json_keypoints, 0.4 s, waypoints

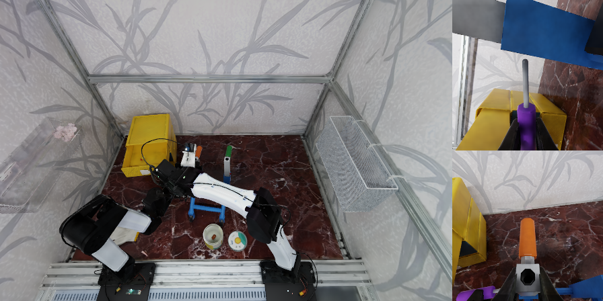R 364 57 244, 89 -15 -43, -17 -99 0, 22. L 364 143 144, 96 -27 -10, -16 -21 -97, 16. Camera -119 -61 903, 63 -1 -77, -1 -100 1
{"right": {"points": [256.9, 75.6, 295.0, 367.4, 77.7, 243.6, 360.1, 36.3, 243.5]}, "left": {"points": [249.0, 175.4, 155.5, 360.9, 138.8, 126.2, 366.7, 146.3, 161.1]}}

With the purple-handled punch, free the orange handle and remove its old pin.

{"right": {"points": [257.0, 75.6, 294.8, 367.0, 74.8, 243.6, 360.7, 39.1, 243.5]}, "left": {"points": [247.3, 166.1, 153.1, 360.7, 132.1, 131.5, 363.9, 136.2, 150.8]}}
